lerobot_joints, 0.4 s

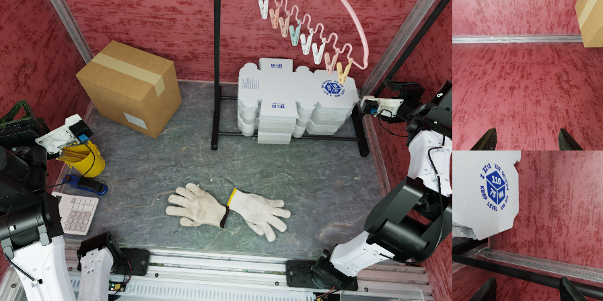R joints -32 96 82 -12 -44 -103, 467 -450 292, 91 24 -35, 35 2 94, 53. L joints 28 33 53 -20 6 90, 229 403 411, 93 37 1, 0 1 -100, 54. Camera -88 -23 853, 50 2 -86, 6 -100 1
{"right_j1.pos": -31.5, "right_j2.pos": 96.2, "right_j3.pos": 81.6, "right_j4.pos": -11.9, "right_j5.pos": -43.5, "right_j6.pos": -103.2, "right_grip.pos": 53, "left_j1.pos": 28.2, "left_j2.pos": 33.1, "left_j3.pos": 53.4, "left_j4.pos": -19.8, "left_j5.pos": 5.8, "left_j6.pos": 90.1, "left_grip.pos": 55}

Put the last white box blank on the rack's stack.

{"right_j1.pos": -32.3, "right_j2.pos": 94.7, "right_j3.pos": 79.9, "right_j4.pos": -11.0, "right_j5.pos": -45.5, "right_j6.pos": -102.3, "right_grip.pos": 54, "left_j1.pos": 28.2, "left_j2.pos": 33.1, "left_j3.pos": 53.4, "left_j4.pos": -19.8, "left_j5.pos": 5.8, "left_j6.pos": 90.1, "left_grip.pos": 55}
